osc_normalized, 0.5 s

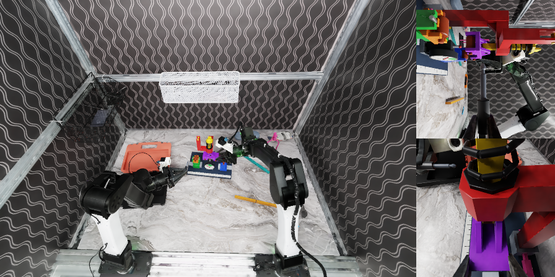R 448 -66 127, 9 86 -50, 99 -11 -1, 36. L 349 101 139, 42 -91 0, 1 0 100, 11. Camera -82 -44 870, 66 4 -75, 3 -100 -3

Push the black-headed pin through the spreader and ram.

[-0.001, 0.002, 0.004, 0.002, -0.002, 0.003, 1.00, 0.000, 0.000, 0.000, 0.000, 0.000, 0.000, 1.00]
